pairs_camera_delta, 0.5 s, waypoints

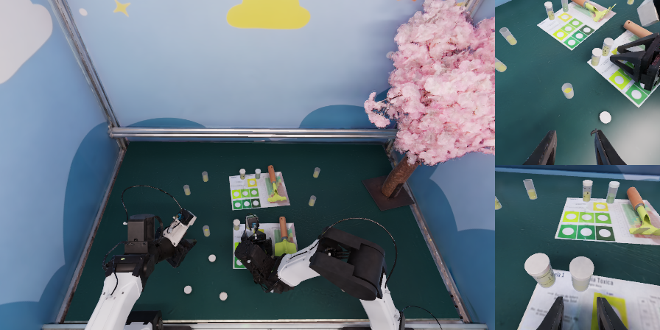R 11 227 948, -17 -40 90, 98 -13 13, 32. L -174 217 832, 46 -2 89, 77 51 -38, 38. Camera 895, 1 -65 -76

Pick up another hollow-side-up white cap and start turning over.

R: position x=+89 y=-20 z=-62 rotation rx=-1.4 ry=-9.8 rz=-14.9 grip=+1 | L: position x=+72 y=+123 z=-28 rotation rx=-18.4 ry=-7.2 rz=+17.3 grip=+1
